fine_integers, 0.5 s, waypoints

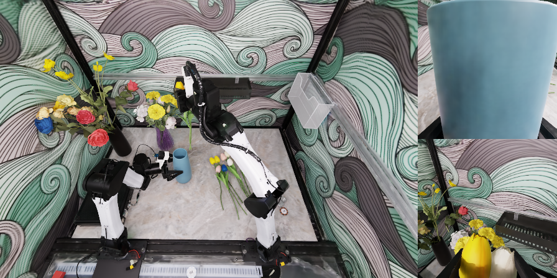R 420 33 528, 87 49 -5, 49 -87 -5, 50. L 357 88 127, 22 -98 -2, -98 -22 2, 86. Camera -128 -65 886, 66 1 -75, 1 -100 0
42030,3339,52819,-19787,-4640,-18570,4975,35737,8836,12714,13932,-10896,13422,8647

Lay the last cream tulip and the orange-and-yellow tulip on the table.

45714,-9969,38051,-25170,-4242,-13248,3911,35734,8837,14127,13938,-10904,13482,7010
